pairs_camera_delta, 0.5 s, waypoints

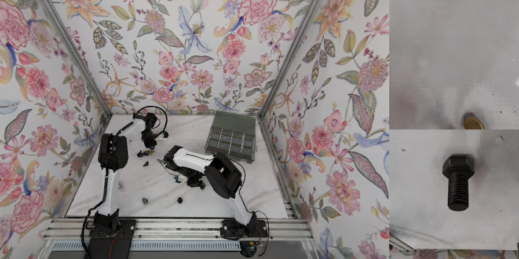R 44 257 834, 60 53 60, 3 -76 65, 56. L -268 110 1034, 0 63 77, 41 70 -58, 16. Camera 899, 0 -64 -77

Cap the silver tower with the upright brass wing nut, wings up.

R: position x=+2 y=+0 z=-2 rotation rx=+0.1 ry=+0.3 rz=-0.1 grip=+1 | L: position x=-2 y=+8 z=+2 rotation rx=-1.3 ry=-0.6 rz=+0.2 grip=-1
